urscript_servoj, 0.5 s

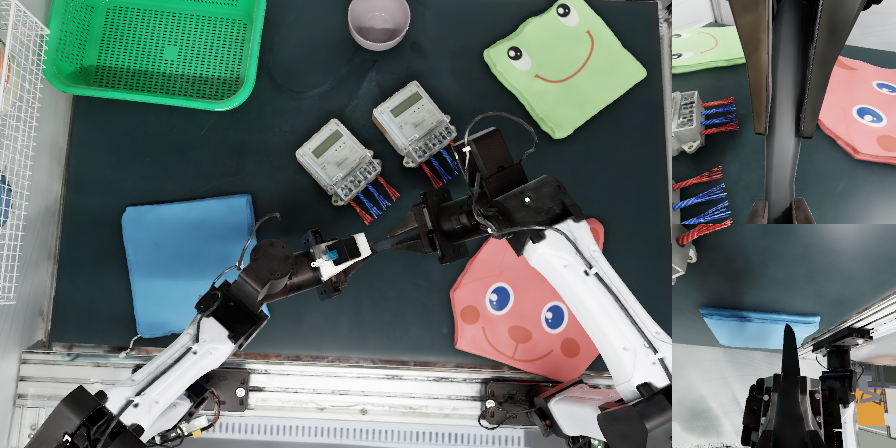R joints 27 99 80 -58 -46 105, 258 -29 182, -21 71 -67, -95 -31 -4, 18. L joints -38 79 26 31 29 11, 243 16 149, 35 -88 -33, -93 -37 1, 15. Camera 175 59 940, 13 1 -99, 4 -100 0
servoj([0.4743, 1.7320, 1.4023, -1.0067, -0.8064, 1.8281]) # right
rq_move(206) # right
servoj([-0.6561, 1.3728, 0.4472, 0.5462, 0.5076, 0.1898]) # left
rq_move(215) # left

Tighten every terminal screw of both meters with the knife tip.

servoj([0.4743, 1.7319, 1.4011, -1.0064, -0.8065, 1.8281]) # right
rq_move(255) # right
servoj([-0.6561, 1.3728, 0.4472, 0.5461, 0.5080, 0.1919]) # left
rq_move(163) # left
